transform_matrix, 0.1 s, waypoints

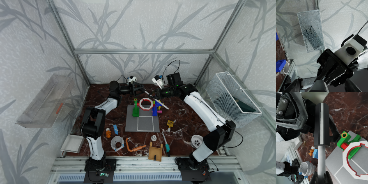R 346 -25 309, 22 81 -55, 58 -56 -60, 10. L 397 26 316, 1 -100 9, -11 9 99, 61. Camera -111 61 894, 64 -1 -77, -1 -100 0
right matrix: 0.787 0.577 0.218 0.346 0.186 -0.558 0.809 -0.025 0.589 -0.596 -0.547 0.309; gripper: 0.010
left matrix: 0.994 -0.113 0.005 0.397 0.015 0.085 -0.996 0.026 0.112 0.990 0.086 0.316; gripper: 0.061

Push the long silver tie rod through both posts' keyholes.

right matrix: 0.788 0.576 0.217 0.346 0.185 -0.557 0.810 -0.025 0.588 -0.598 -0.545 0.310; gripper: 0.000
left matrix: 0.994 -0.112 0.004 0.398 0.013 0.085 -0.996 0.026 0.112 0.990 0.086 0.314; gripper: 0.000
